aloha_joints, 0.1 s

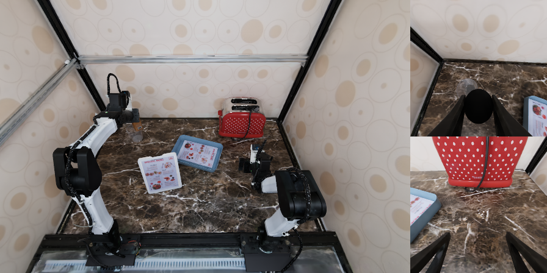R joints 1 90 22 38 -2 1, 378 -296 70, 86 3 -50, 2 -100 -3, 93. L joints -2 109 95 -25 -4 -3, 545 303 230, 78 5 -62, 6 -100 0, 43. Camera -147 -51 861, 65 -1 -76, -1 -100 1
[-0.028, 1.901, 1.650, -0.430, -0.067, -0.056, 0.46, 0.013, 1.573, 0.389, 0.664, -0.029, 0.011, 1.00]

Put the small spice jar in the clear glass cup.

[0.001, 1.943, 1.705, -0.446, -0.047, -0.036, 0.00, 0.013, 1.573, 0.389, 0.664, -0.029, 0.011, 1.00]
